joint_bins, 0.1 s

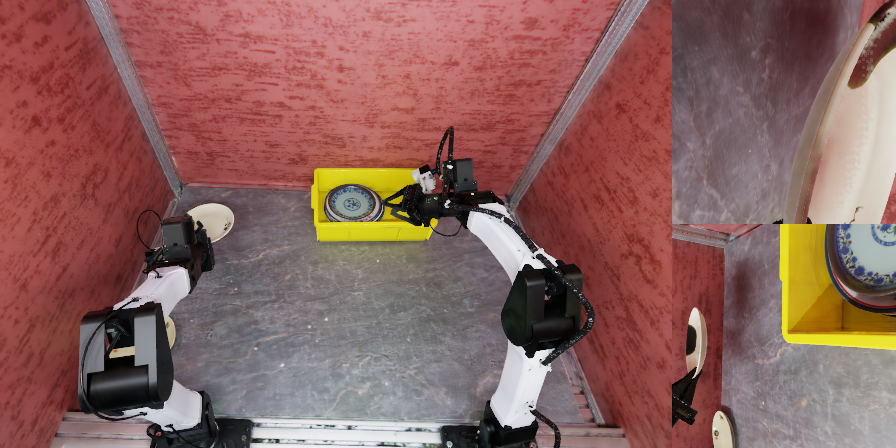R joints 10 113 99 -31 -45 38, 484 -100 225, 37 77 -52, 6 -58 -82, 41. L joints 11 88 49 1 2 -92, 419 380 127, 77 12 -63, 61 14 78, 6. Camera -114 56 883, 63 -2 -78, 2 -100 4

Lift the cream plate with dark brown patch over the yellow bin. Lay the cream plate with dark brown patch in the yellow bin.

128 128 129 127 128 128 118 117 125 130 124 132 131 0
